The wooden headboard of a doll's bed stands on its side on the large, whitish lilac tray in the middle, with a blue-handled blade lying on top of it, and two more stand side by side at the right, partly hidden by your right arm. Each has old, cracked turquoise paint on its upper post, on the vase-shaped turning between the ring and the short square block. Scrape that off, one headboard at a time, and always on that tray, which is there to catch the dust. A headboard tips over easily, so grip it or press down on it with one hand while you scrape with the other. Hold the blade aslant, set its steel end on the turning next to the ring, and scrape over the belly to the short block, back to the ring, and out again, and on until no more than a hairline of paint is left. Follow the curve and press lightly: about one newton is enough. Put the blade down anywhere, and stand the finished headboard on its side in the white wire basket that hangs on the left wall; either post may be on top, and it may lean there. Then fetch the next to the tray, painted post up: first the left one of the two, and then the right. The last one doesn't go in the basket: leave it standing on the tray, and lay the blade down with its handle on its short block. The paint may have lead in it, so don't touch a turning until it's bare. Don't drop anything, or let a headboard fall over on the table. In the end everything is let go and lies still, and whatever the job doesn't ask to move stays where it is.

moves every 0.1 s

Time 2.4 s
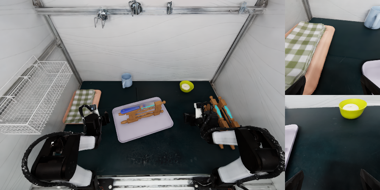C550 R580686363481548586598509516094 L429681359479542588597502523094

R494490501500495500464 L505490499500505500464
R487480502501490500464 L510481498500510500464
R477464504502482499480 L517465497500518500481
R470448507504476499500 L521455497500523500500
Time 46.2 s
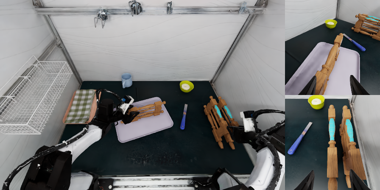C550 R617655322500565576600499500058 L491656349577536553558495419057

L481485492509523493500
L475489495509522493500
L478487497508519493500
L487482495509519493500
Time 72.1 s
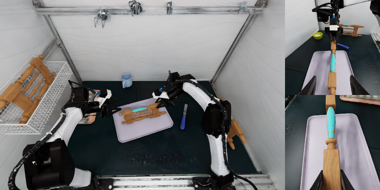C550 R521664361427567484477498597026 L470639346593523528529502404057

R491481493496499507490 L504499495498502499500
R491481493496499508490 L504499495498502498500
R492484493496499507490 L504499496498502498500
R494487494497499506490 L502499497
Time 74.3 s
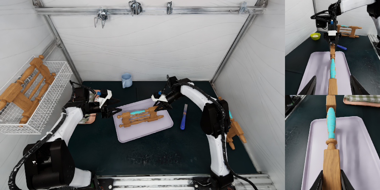C550 R519668358423561479475502597026 L471639344594522526526500404057

R504504503505500497490
R504504503505500497490
R504504503505500497490
R504504503505500497490
R504504503505500496490
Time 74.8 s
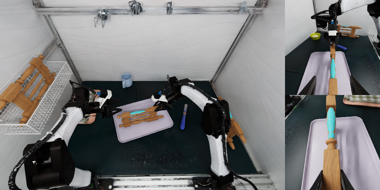C550 R519668357423561479475502597026 L471639344594522526526500404057

R504503503504500496490
R504503503503501496490
R504503503502501497490
R503503502
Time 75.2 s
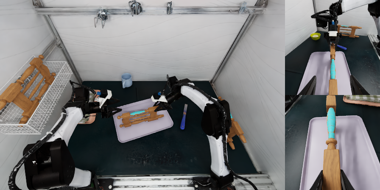C550 R519668358425563481475499597026 L471639344594522526526500404057

R502502501
R501502500
R501502500
R502502500
R501502500
R501502500
R501502500
R501502500
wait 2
R501502500
R501501500500500500533
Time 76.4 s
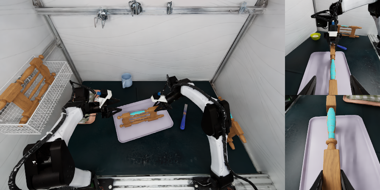C550 R519669358425563481475499597028 L471639344594522526526500404057

R501501500500500500533
R501501500500500500528
hold
R499498499
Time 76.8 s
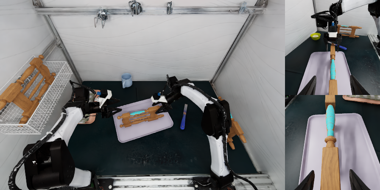C550 R519670358426565482475498597057 L471639345594522526526500404057

R499497498
R499498498
R499498498
R507486501 L500501500
R515475503 L500502500
R524464505500503501500 L500503500
R528462503500506502500 L500504500
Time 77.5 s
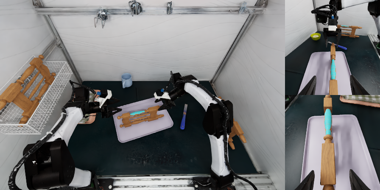C550 R524663361425565485478497598057 L471639345594522526526500404057

R525469497498506502500 L500505500
R518476493500511503500 L500506499
R512485490501517504500 L500507499
R510493490501522504500 L500508498
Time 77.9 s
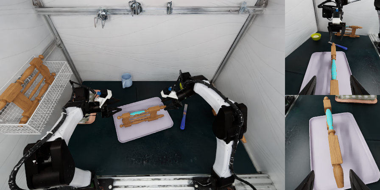C550 R532658356424564493490500600057 L471639345594522526526501404057

R508493501505525505500 L501509498
R508493510508528505500 L501510497
R509496514508529505500 L501512497
R510496515508530504500 L501512497
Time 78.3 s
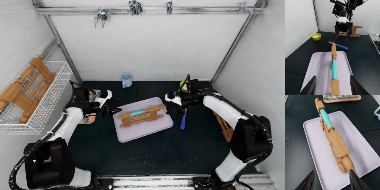C550 R535659351422562512515499599057 L471640345594522526526503404057

R511495517508530504500 L501513497
R512494517508531504500 L501513497
R513493517509531504500 L501513497497500500500
R513492516509531504500 L501513497497500500500
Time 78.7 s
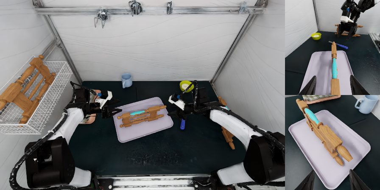C550 R540660350428560535542496591057 L471641345594522526526502404057

R514491515509531504500 L501513497
R513490514509531504500 L501514496
R514490513509532504500 L501514496
R515490513509532504500 L501515496
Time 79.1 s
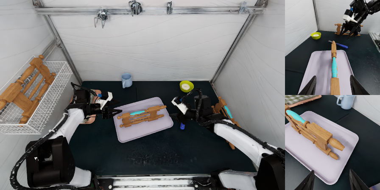C550 R544661349440557555564494576057 L471643345594522526526502404057

R516490512509532504500 L501515497
R518489512509533505500 L501515497
R519489511509533505500 L501514497
R520489510509534505500 L501514497
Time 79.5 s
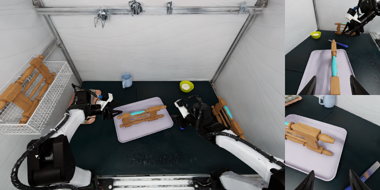C550 R548663347456555571582493557057 L471645345594522526526502404057

R521488509509534505500 L501514497
R522488508510534505500 L501515497
R523488508510535506500 L501515496
R524488507510535506500 L501515496
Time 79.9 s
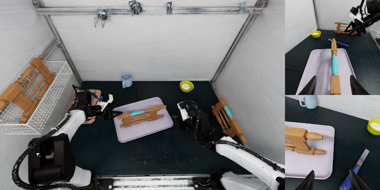C550 R551663346475553581594492534057 L471647345594522526526502404057

R525488506510536506500 L501514496
R526488504511536506500 L501514496
R526488502511536506500 L501514496
R529500499510536505500 L501514496
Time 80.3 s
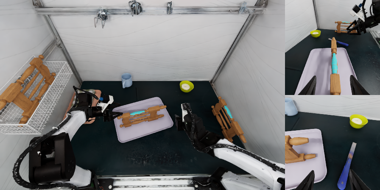C550 R556662345497548588600494506057 L471649345594522526526502404057

R532511497509536505500 L501514497
R531528495507529503500 L501513497
R527533496507523503500 L501512496
R521528498508517503500 L501511496
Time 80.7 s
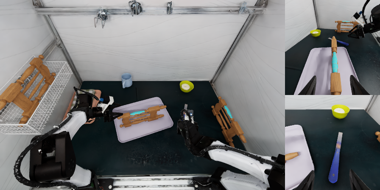C550 R564674342518548586598492483057 L471651346594522526526502404057

R513515502510512505500 L501510496
R507508504511509505500 L501510496
R505505505511507505500 L501510495
R504505505509506504500 L501510495
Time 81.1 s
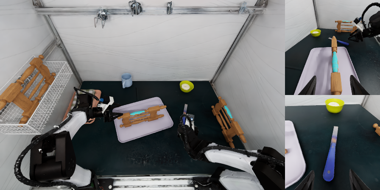C550 R567682341522547585597494478057 L471651346594522526526502404057

R504503505508505503500 L501510495
R503500506508505503500 L501509496
R503500505508504503500 L501509495
R503501504507504502500 L501509495
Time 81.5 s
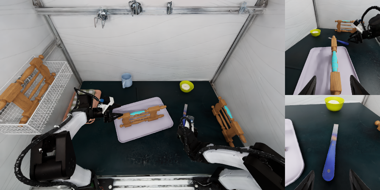C550 R567685340521546586597496478057 L471652345594522526526502404057

R504501504507504502500 L501508496
R503500504507504502500 L500505498
R503498504506504501500 L500502500
R503496504506504501500
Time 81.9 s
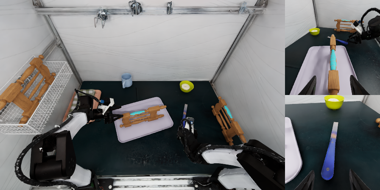C550 R568687340521545587598497478057 L471654345594522526526500404057

R503494505506504501500
R503494504505504501500
R504495503505504500500
R504495503504504500500
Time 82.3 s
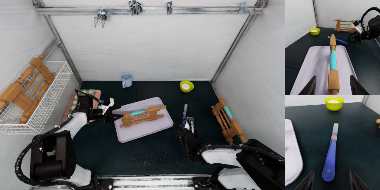C550 R568687341521544587597498477057 L471654345594522526526500404057

R504496503504504500500
R503497502503503500500
R502498501
hold
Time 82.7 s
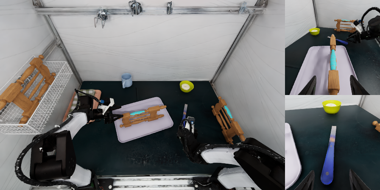C550 R568686341524541588597498475057 L471654345594522526526500404057

hold
hold
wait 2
R496504503499504500500 L505510500
R493507506499509500500 L509519501
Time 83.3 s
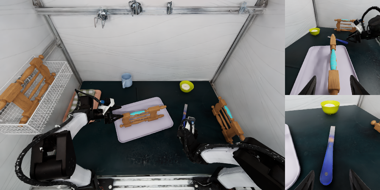C550 R569687342526541587596498472057 L472655344594522526526501403057

R494513512500510500500 L512524502
R495513515501508500500 L510521505
R501514513501506501500 L507513508
R500507512503504502500 L505507508503499500500
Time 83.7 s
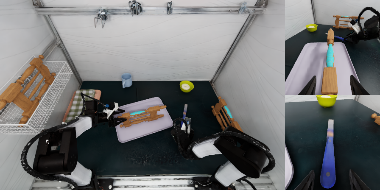C550 R568694344533544584594495466057 L475663344594523524525499403057

R498501514504503503500 L504505507
R497499514504502503500 L504505505
R497500513504501502500 L504506504
R498501512503501502500 L504507503
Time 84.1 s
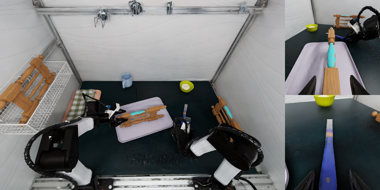C550 R569696346534542584593497464057 L477666345594523525525500403057

R498503511 L503507503
R498502512 L503506503
R496501511 L503504503
R495499510 L502501503
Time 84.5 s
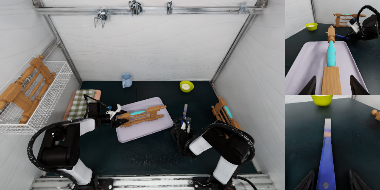C550 R570697347536542584592498462057 L478668345594523525525500403057

R494498508 L501500502
R494498507 L500499502
R494499506
R495499506
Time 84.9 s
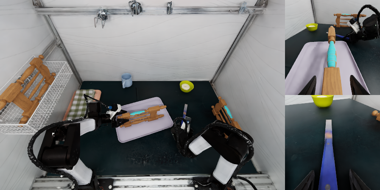C550 R569697348535541584592499462057 L478668345594522525526501403057

R496500504
R497500502
R498501501
hold
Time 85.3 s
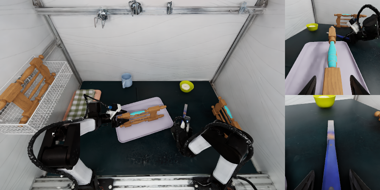C550 R568697349534541585593499463057 L478668346594522525526500403057

hold
hold
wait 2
R500500500500500500494 L500500500500501500494
R500500500500500500494 L500500500500501500494
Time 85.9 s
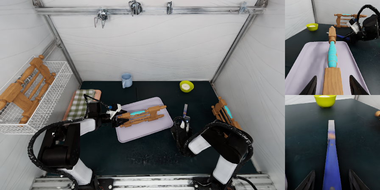C550 R568697349534541585593499463054 L478668346594522525526500403053

R500500500500500500488 L500500500500501500488
R500500500500500500488 L500498500501500500488
R500500500500500500488 L500498501501500500488
R500500500500500500488 L500497501501500500488
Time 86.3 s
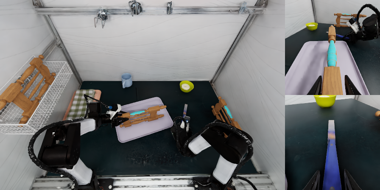C550 R568697349534541585593499463037 L478669345594523525526499403036

R500500500500500500488 L500497501501500500488
R500500500500500500488 L500498501501500500488
R500500500500500500488 L500498501501500500488
R500500500500500500488 L500498501501500500488
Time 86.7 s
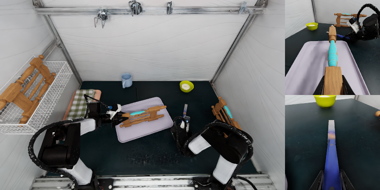C550 R568697349534541585593499464027 L478669346594523525526500403026

R500500500500500500494 L500498500501500500494
R500500500500500500494 L500498500501501500494
R500500500500500500494 L500498500500501500494
R500500500500500500504 L500498500500501500504
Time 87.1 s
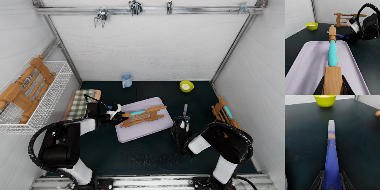C550 R568697349534541585593499464027 L478669346594523525526500403026

L500498500
hold
hold
hold
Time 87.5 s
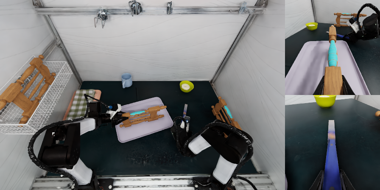C550 R568697349534541585593499464027 L478668346594523525526500403026

R500486500
R500471500
R501457500
R500448500 L500500500
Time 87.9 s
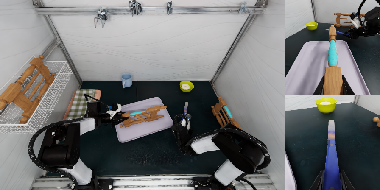C550 R568688350533540586593501464027 L478668346594523525526500403026

R502452498
R504472495496500497500
R505475494495499496500 L500501500
R504472494495499496500
